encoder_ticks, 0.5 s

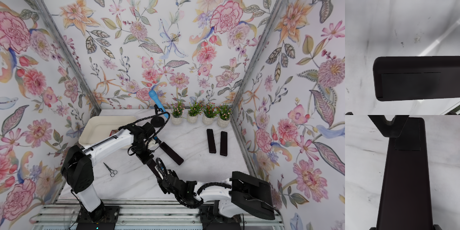R joints 71 78 23 19 23 16, 169 -4 80, 61 58 -55, 69 -72 1, 47. L joints -38 102 83 -71 4 8, 251 96 122, -5 -4 -100, -71 -70 7, 82. Camera -112 -68 870, 68 0 -73, 0 -100 0
2858,2940,2309,2263,2309,2225,47,1616,3214,2997,1237,2092,2134,82

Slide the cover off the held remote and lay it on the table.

2861,2936,2309,2260,2308,2227,2,1616,3214,2997,1237,2092,2134,82
